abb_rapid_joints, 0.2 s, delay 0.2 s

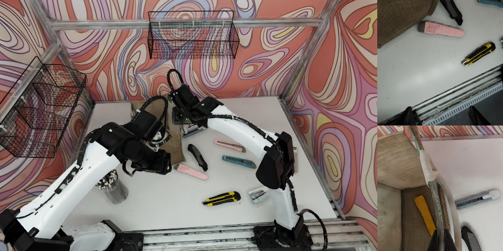R joints 45 121 118 -48 16 35, 426 51 219, 63 24 -74, 13 -97 -20, 7. L joints -37 74 79 -77 10 -22, 189 124 235, 13 -32 -94, -30 -91 27, 63. Camera -110 46 827, 62 -3 -78, -5 -100 0
T_ROB_R: MoveAbsJ [45.2,120.5,118.0,-47.8,16.1,35.2], vmax, fine, tool0;
T_ROB_R: g_MoveTo 7.4;
T_ROB_L: MoveAbsJ [-36.7,73.6,79.3,-77.5,9.8,-21.9], vmax, fine, tool0;
T_ROB_L: g_MoveTo 62.8;

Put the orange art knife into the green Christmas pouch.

T_ROB_R: g_MoveTo 1.4;
T_ROB_L: MoveAbsJ [-46.9,72.6,69.6,-68.0,5.4,-16.9], vmax, fine, tool0;
T_ROB_L: g_MoveTo 63.2;
